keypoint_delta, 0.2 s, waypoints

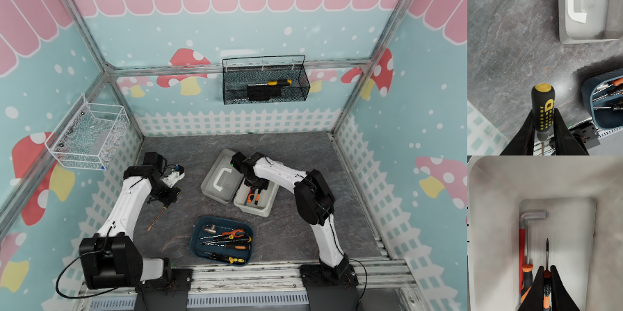R 117 825 475, 31 92 26, 91 -20 -37, 10. L -258 745 371, 11 98 18, 87 0 -50, 26. Camera 890, -1 79 62, 100 1 0

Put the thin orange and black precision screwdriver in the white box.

R503494502488498514512494502 L500500500477500513523500487
